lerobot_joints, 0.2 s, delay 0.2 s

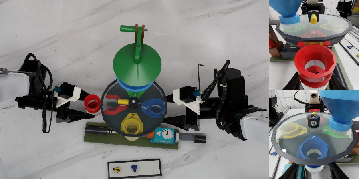R joints 14 92 32 19 -64 -38, 266 -79 96, 9 95 -31, 100 -9 0, 54. L joints -3 115 57 -39 75 99, 285 127 67, -10 -97 -24, -99 11 -2, 46. Camera -10 16 853, 41 -1 -91, -1 -100 1
{"right_j1.pos": 14.2, "right_j2.pos": 92.4, "right_j3.pos": 31.9, "right_j4.pos": 18.9, "right_j5.pos": -64.0, "right_j6.pos": -38.4, "right_grip.pos": 59, "left_j1.pos": -2.8, "left_j2.pos": 115.5, "left_j3.pos": 56.7, "left_j4.pos": -39.0, "left_j5.pos": 75.2, "left_j6.pos": 99.1, "left_grip.pos": 49}

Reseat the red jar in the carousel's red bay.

{"right_j1.pos": 14.2, "right_j2.pos": 92.4, "right_j3.pos": 31.9, "right_j4.pos": 18.9, "right_j5.pos": -64.0, "right_j6.pos": -38.4, "right_grip.pos": 60, "left_j1.pos": -2.2, "left_j2.pos": 115.5, "left_j3.pos": 56.9, "left_j4.pos": -40.9, "left_j5.pos": 76.7, "left_j6.pos": 100.1, "left_grip.pos": 0}
